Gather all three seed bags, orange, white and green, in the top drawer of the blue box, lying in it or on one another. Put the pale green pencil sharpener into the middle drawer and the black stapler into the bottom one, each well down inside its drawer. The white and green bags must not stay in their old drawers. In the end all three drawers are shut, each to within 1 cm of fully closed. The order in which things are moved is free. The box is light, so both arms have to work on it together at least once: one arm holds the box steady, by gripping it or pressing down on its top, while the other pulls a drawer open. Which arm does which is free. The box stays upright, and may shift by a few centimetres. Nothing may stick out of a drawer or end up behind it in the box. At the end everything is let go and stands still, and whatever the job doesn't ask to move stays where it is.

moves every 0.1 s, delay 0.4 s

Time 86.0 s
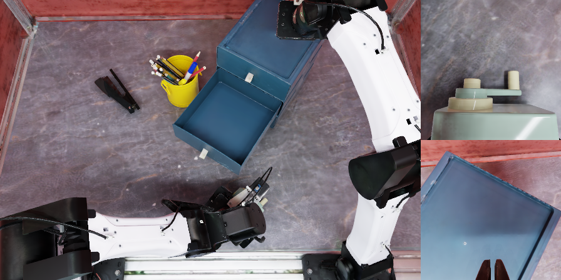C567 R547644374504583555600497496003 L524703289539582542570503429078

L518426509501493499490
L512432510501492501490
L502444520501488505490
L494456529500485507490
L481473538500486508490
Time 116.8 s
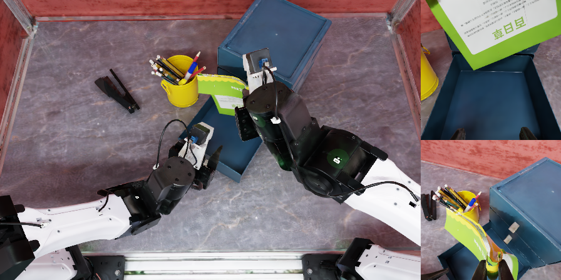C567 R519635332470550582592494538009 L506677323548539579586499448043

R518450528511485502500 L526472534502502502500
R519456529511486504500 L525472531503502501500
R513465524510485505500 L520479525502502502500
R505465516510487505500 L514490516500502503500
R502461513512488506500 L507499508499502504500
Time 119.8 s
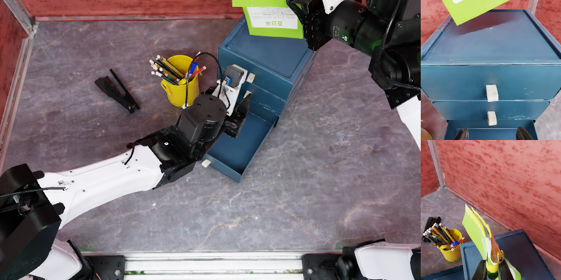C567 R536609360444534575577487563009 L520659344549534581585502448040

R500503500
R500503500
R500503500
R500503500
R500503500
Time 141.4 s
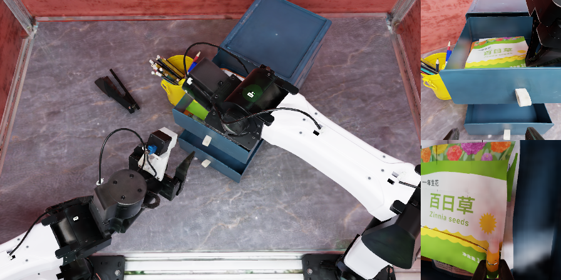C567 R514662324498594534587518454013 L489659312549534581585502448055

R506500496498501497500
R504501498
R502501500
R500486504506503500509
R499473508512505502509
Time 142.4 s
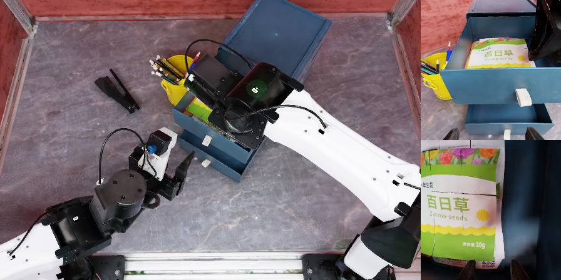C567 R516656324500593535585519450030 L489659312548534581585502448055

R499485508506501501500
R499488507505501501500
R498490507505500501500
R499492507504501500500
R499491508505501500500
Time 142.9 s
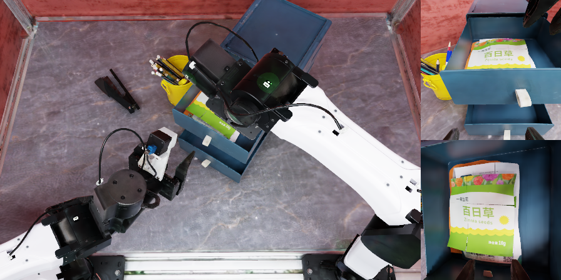C567 R514647327496590544582528450030 L489659312549534581585502448055

R499490509505501501500
R500493508504501500500
R500495507504501500500
R500497505503500499500
R500498504
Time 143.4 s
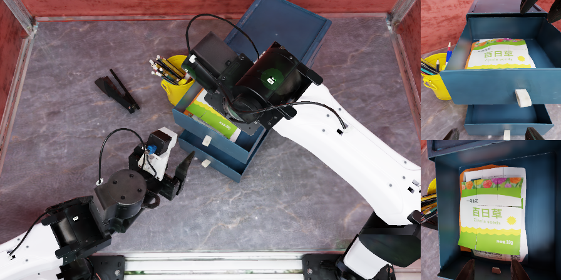C567 R513644329494588547581532451030 L489659312549534581585502448055

R500498504
R500498504
R500498504
R499498503
R499499503
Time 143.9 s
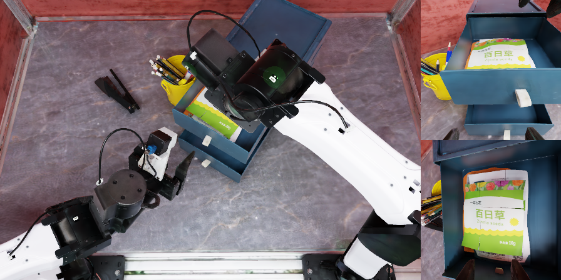C567 R513643329494588548581532450030 L489659312549534581585502448055

R498499502
R498499501
hold
hold
hold
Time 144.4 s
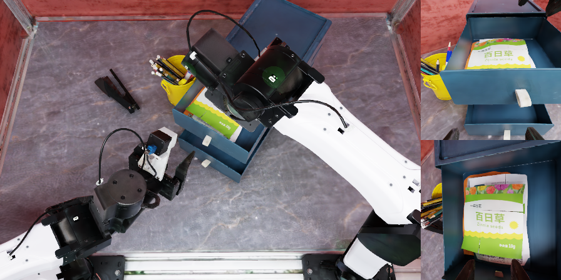C567 R514643330495587549581532451030 L489659312549534581585502448055

R513500495500500501530 L512501492
R526500491500500500530 L524502483
R538500486500500500516 L534501477
R530493488 L522494487500497496500
R529492486501499503500 L512488510501494494500
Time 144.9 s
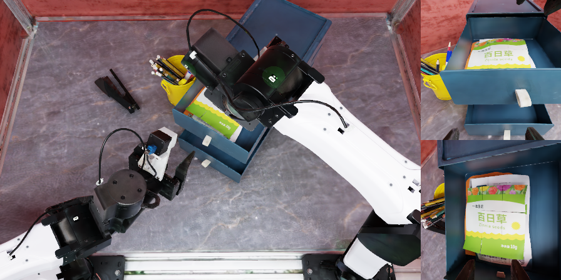C567 R513643331495587550581533451044 L489659312548534581585503448055

R531496485500499503500 L506487528501493494500
R536502483 L509489533501495496500
R539499482 L515491529500499496500
R539498481499498503500 L519491524501502496500
R536500481499497503500 L520492522501502497500
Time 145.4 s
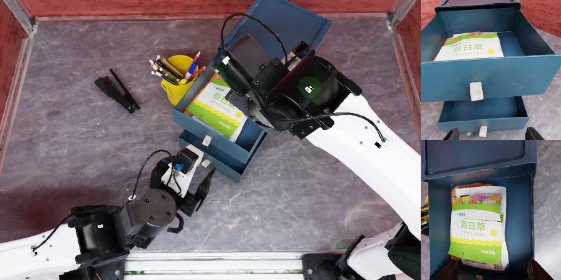C567 R526643327497586551581532451060 L500662308549535580584504446055

R536501481499497502500 L522493525501502497500
R535502481499496502500 L524492529501502497500
R534503482498496502500 L524492530501502497500
R533503481498496502500 L525492532501502498500
R532503481498496502500 L526493534501502498500
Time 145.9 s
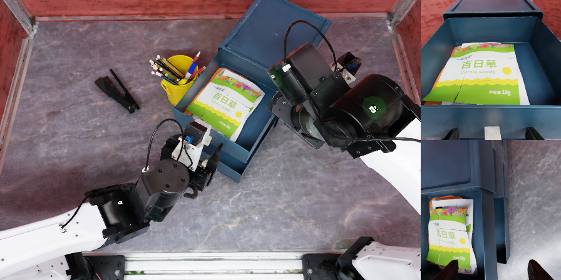C567 R544642322497586551580533449060 L504662319547536581586503449055

R533505479497495502500 L528493537501503498500
R520505483497495502500 L529493537501503497500
R506506486497494501500 L528494537501503498500
R495507490497493501500 L528494537501502498500
R494508492496495502500 L528494537
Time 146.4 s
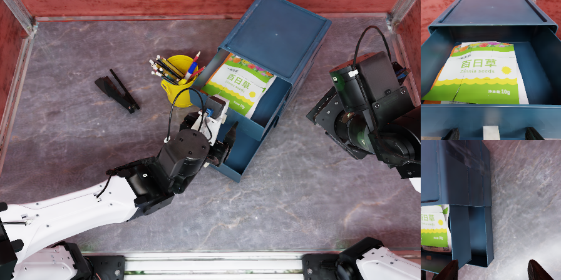C567 R561641318498585552578534448060 L513662333547536581586502449055

R495506492497496502500 L528495538
R495505493497497502500 L523496532
R497505493498498502500 L517499525
R498503495 L513501519
R499501497 L508502512
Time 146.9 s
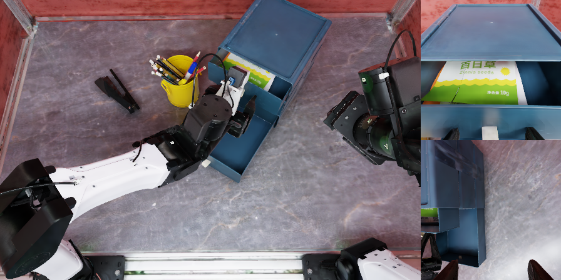C567 R563641317496586551580533450060 L524661349547534581586501449055

L504503507
L501504505
L501504505
L492504492
L483504480
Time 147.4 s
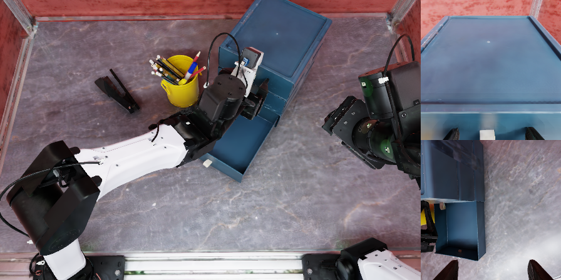C567 R563642315494587550580534451060 L529660356548533581586501448055

L475504468
L467498466496495499523
L464488471494489496523
L471489480494489496512
L465500482490486498500
L458511482486483500500
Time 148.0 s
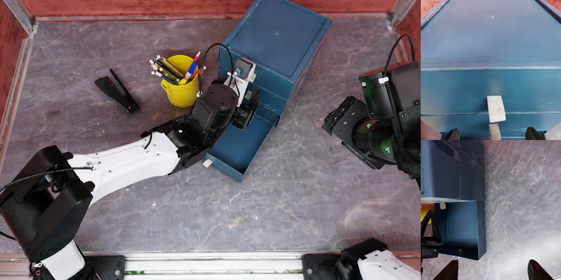C567 R563642315494587549580534451060 L522665349547538580586502449066

L463515484487485501500
L460513482486484501500
L456514481485482501500
L461514482487485501500
L457514483487484501500
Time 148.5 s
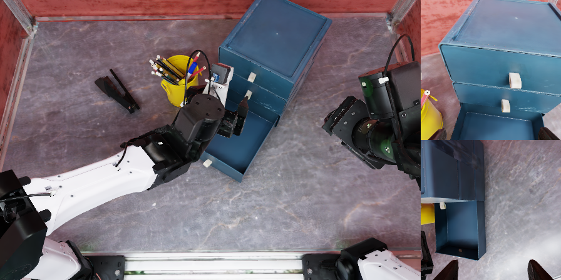C567 R563642315494587549580534451060 L511660343536543583592494462077

L452517485486483501500
L456517486487484502500
L451517489487484502500
L447518491487483502500
L447517492487484502500
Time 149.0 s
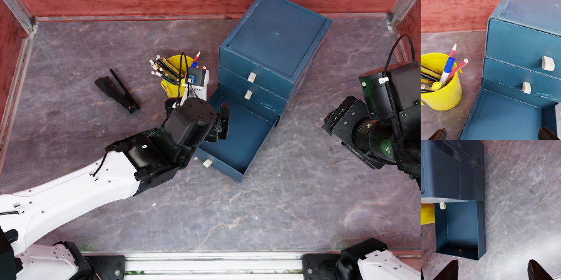C567 R563642315494587549580534451060 L500662338524553581597488479077

L446518493486484502500
L448519494486485501500
L450520495486486501500
L451520498485486500500
L454520500484485500500
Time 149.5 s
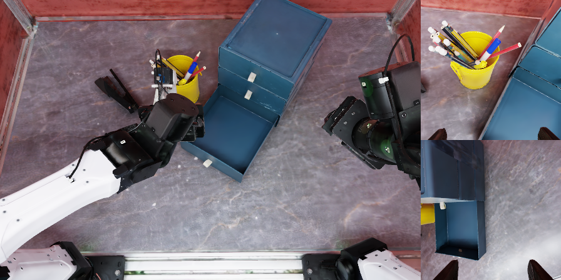C567 R563642315494587549580534451060 L483665338509563577599486499077

L460517501486487500500
L466515507486487500500
L468516512485486499500
L473515512486488499500
L473516514486487499500
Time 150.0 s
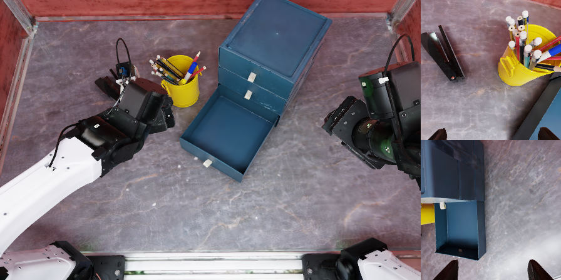C567 R563642315494587549580534451060 L464670341495574567597487522077

L473517515485486499500
L476515514486487500500
L474516514485486500500
L475515510485487500500
L476514510485487499500
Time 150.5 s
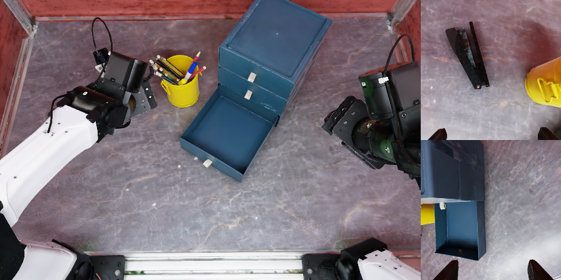C567 R563642315494587550580534451060 L453675351486583554591490539077

L482512501488491500500
L485512496488492500500
L487511495489493500500
L487510499490492500500
L486511498490493500500
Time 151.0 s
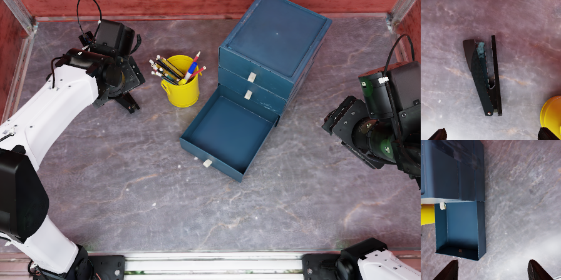C567 R563642315494587550580534451060 L443678361479589542584494555077

L488510495491494500500
L490509494491494501500
L491508494492494501500
L491508495492495501500
L490509494492495501500
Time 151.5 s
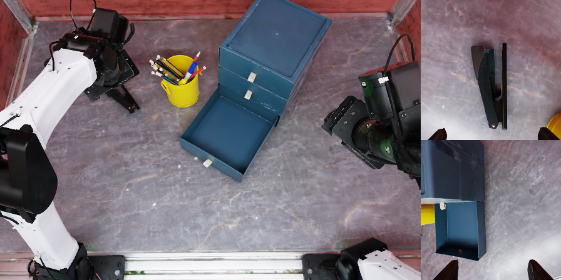C567 R563642315494587550580534451060 L440680365478591535580497560077

L491507492492495501500
L494507490493496501500
L496506488494497500500
L497506488494498500500
L497506489494498501500
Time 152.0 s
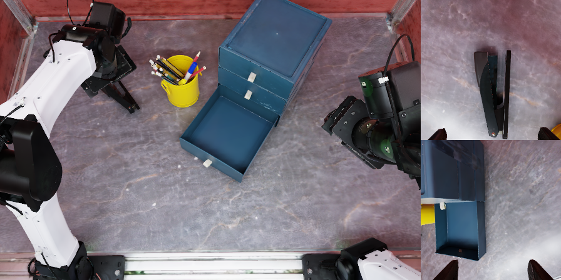C567 R563642315494587550580534451060 L437681367477592531577498563077

L496505489494498501500
L497505491495498501500
L497503494497499501500
L498502497
hold
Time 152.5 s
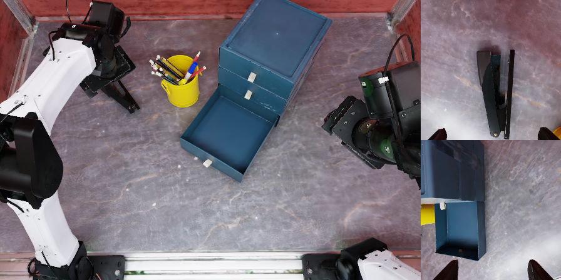C567 R563642315494587550580534451060 L437682366476593528577500564077

hold
hold
L503514504500498500500
L507528509501497500500
L506526509501497501500
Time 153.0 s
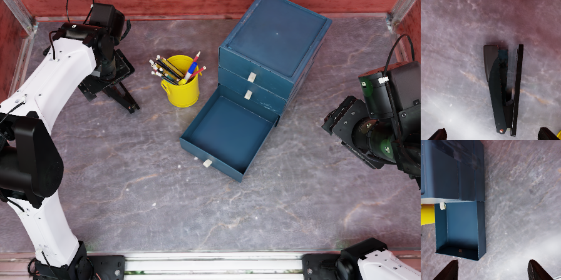C567 R563642315494587550580534451060 L437683364476594525576502565077

L507533510
L506532510
L506530510
L503529509
L500524508
L498521507
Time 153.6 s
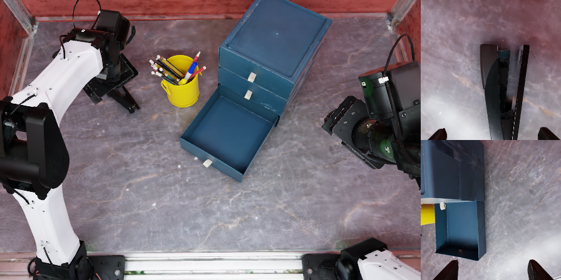C567 R563642315494587550580534451060 L437692367475594523573502568077

L499518506
L498516505
L498513503
L497513502
L496513501
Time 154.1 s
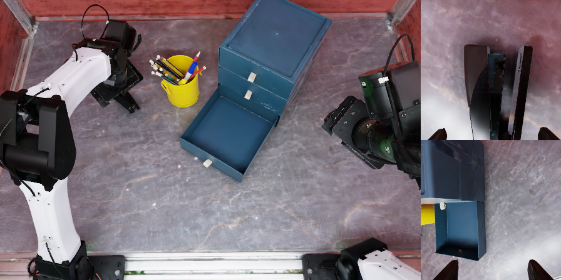C567 R563642315494587550580534451060 L438701370475594524573502568077

L495514501
L495514500
L496511499
L498509499
L499507499
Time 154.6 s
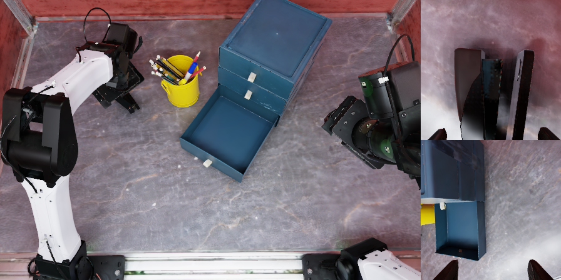C567 R563642315494587550580534451060 L437705371475594525573501569077

L499506498
L499506498
L499505498
L499505498
L499504498
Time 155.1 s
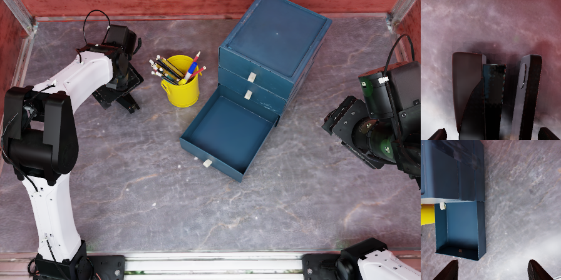C567 R563642315494587550580534451060 L437706372475594525573501569077

L499502499
hold
hold
hold
L500499500500499500484
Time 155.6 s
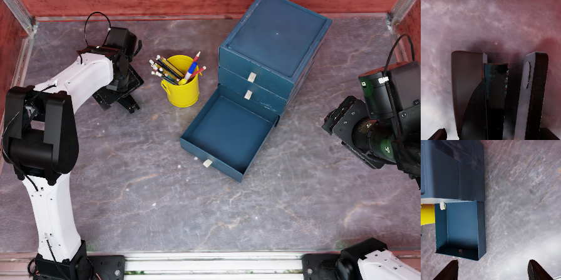C567 R563642315494587550580534451060 L437708371475594525574502568077

L501500500500499500484
L501500500500499500490
hold
hold
L501498501
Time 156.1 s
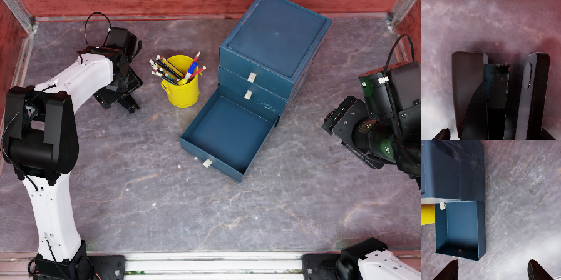C567 R563642315494587550580534451060 L436708371474593525574503567063

L501498501501499499481
L500498501501500499481
L500498501500500499490
hold
hold
hold
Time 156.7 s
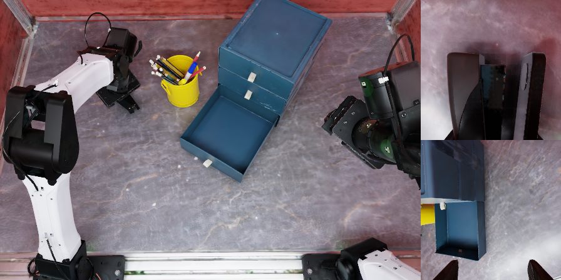C567 R563642315494587550580534451060 L436708371474593525573502568046

L501499500500500499475
L501499500500500499475
L501499500500500500477
L501499500500500500477
L501499500500500500477
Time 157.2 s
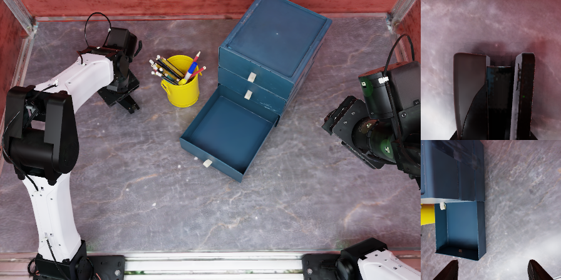C567 R563642315494587550580534451060 L436708371474593525573502568044

L501488500
L501478500
L507469489501502500490
L513462479503503500490
L517460468503504499490
L522459464504505499490
L522463465505505499490
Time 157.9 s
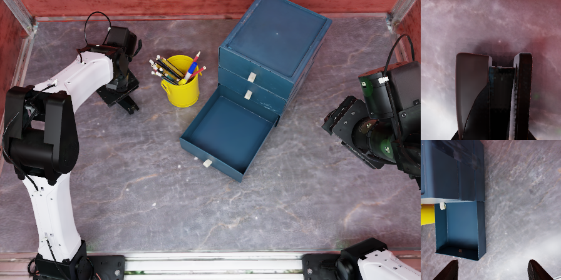C567 R563642315494587550580534451060 L436706370474594522574505568044

L515474474505504500490
L513478474504503500490
L515477472504503500490
L517474467504504500490
L513475475505503500490
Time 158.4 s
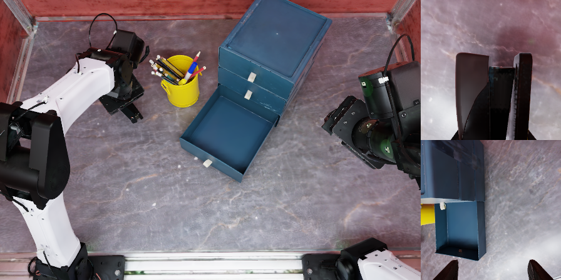C567 R563642315494587550580534451060 L445696357476594523578504562044

L517476477505505500490
L520479477505505500490
L524480472504507501490
L530480473504509501490
L533481477504510501490
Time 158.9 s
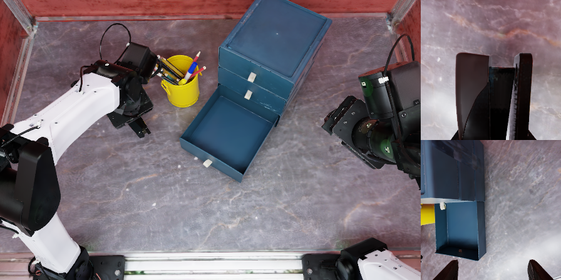C567 R563642315494587550580534451060 L453690346479594525582503557044

L532483480504509501490
L520485488504505501490
L523483494506505500490
L530482499507505500490
L538482501507506499490
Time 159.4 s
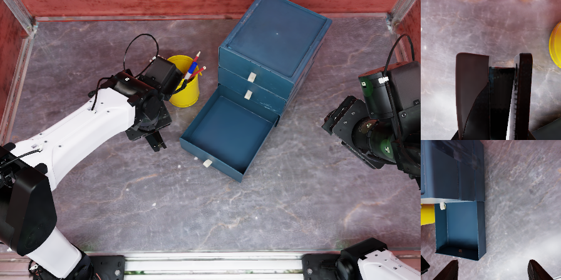C567 R563642315494587550580534451060 L467687335483595527590504544044

L530487502505505500490
L529493504504503501490
L529496506503501502490
L537496510504501502490
L529495508504501501490
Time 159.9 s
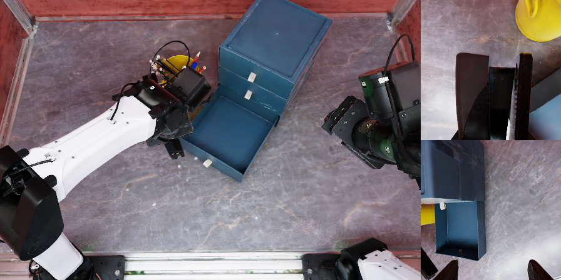C567 R563642315494587550580534451060 L481683332487594531594501535044

L529495508504500501490
L528495510504499501490
L534495514504499501490
L527497512504499501490
L524497508503500502490
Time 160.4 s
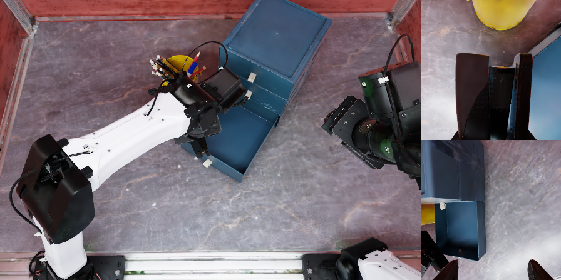C567 R563642315494587550580534451060 L495684333488595530595502531044

L518496506503500503490
L517495508503500502490
L514496507503500502490
L510496505503499502490
L508496504503499502490
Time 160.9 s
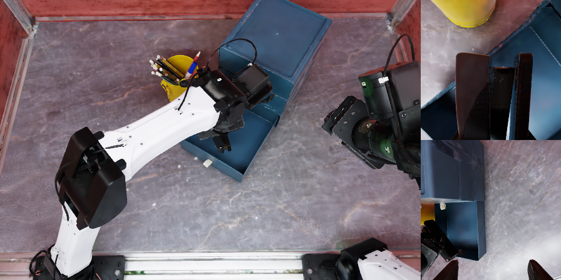C567 R563642315494587550580534451060 L507685338488595531595501531044

L507496504503499502490
L507495504504500502490
L507496505504500502490
L507496505504500502490
L505496505504500502490
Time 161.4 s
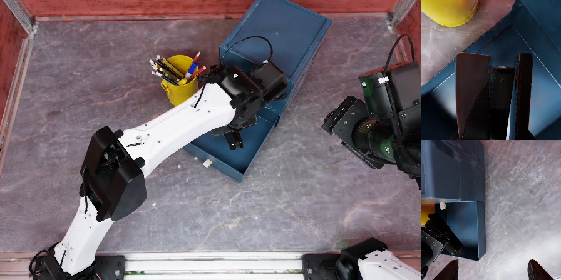C567 R563642315494587550580534451060 L513685339488595530595502532044

L501496504504500502490
L498495503503500502490
L498495504504500502490
L499495504504500502490
L500495505504500501490
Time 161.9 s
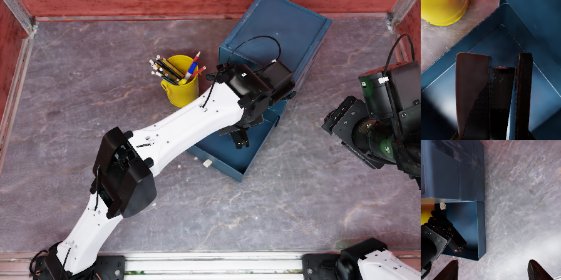C567 R563642315494587550580534451060 L516685340488595530595502531044

L500495504503500501490
L500497503
L500498502
hold
hold
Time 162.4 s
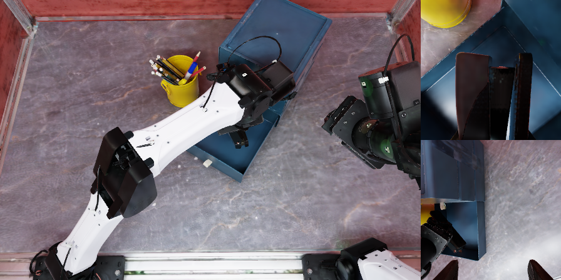C567 R563642315494587550580534451060 L515684340487594532595502531044

hold
hold
hold
hold
hold
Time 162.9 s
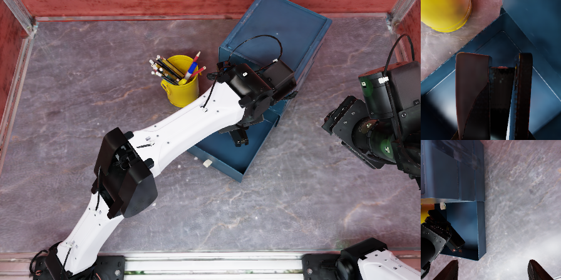C567 R563642315494587550580534451060 L515684341486593533595503531044

hold
L501516499
L502530498
L501530498
L503531498
L507530502503500496490
L506534502503499496490
L505531502502499497490
L506522504503499496490
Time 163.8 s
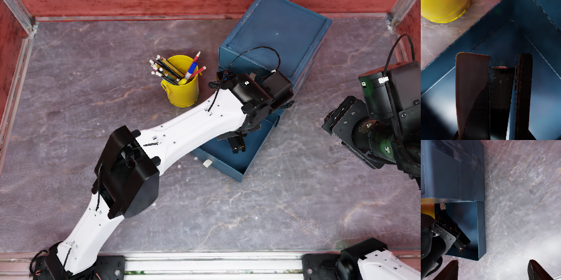C567 R563642315494587550580534451060 L514693340484594531595506531044

L505519504502499497490
L502515501
L500511500
L499508499
L498506499
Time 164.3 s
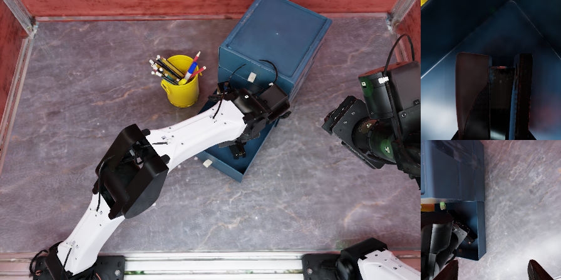C567 R563642315494587550580534451060 L516703340486593533595503531044

L498506498500499500518
L497506498500499500518
L498505498500499500515
L498503498
hold
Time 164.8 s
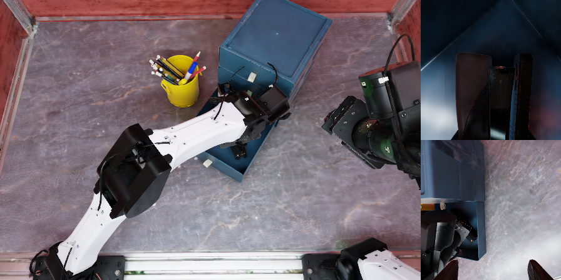C567 R563642315494587550580534451060 L516705340487593533595502531046

hold
L499499499499500500505
L499499498499500500505
hold
hold
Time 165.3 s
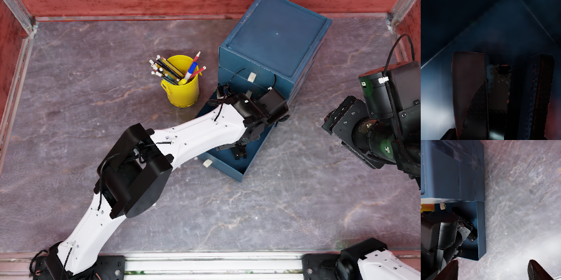C567 R563642315494587550580534451060 L516706340486593534595502532060

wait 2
L499477499
L499454499
L496439494502503499500
L493432489505505497500
L481449476507508498493
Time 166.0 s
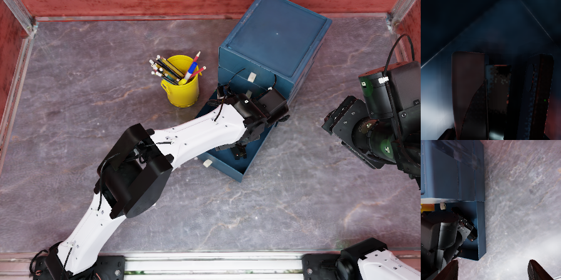C567 R563642315494587550580534451060 L515706340486593533595503532063

L476467470509511499493
L475482469511513500495
L482487475515515498500
L487485480518516495500
L495483489517514494500
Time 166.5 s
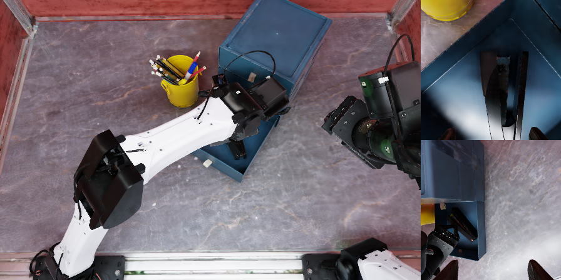C567 R563642315494587550580534451060 L509687332488592537596501527058

L500484494519515493500
L503487496520517493500
L503494496521519494500
L509495500522520494500
L516493506524520492500
